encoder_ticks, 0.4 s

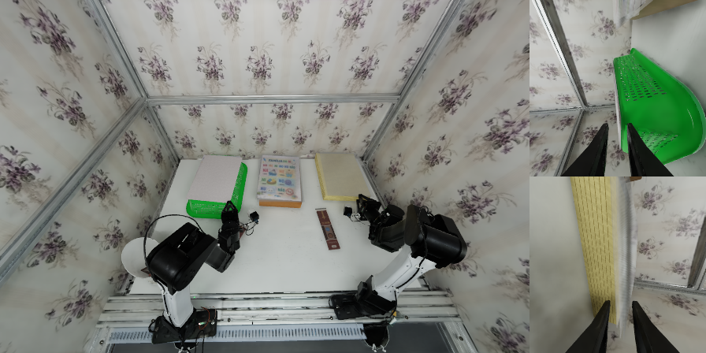R joints -34 110 28 62 -31 -98, 389 -448 65, 97 0 -25, 25 -5 97, 30. L joints -36 111 28 76 -39 87, 391 152 107, 99 7 -8, -8 3 -100, 23. Camera -40 43 786, 65 -6 -76, -10 -99 0
1658,3294,2368,2756,1691,931,30,1642,3313,2369,2912,1604,3033,23

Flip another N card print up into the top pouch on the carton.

1662,3299,2390,2750,1705,936,31,1658,3335,2399,2901,1620,3036,24
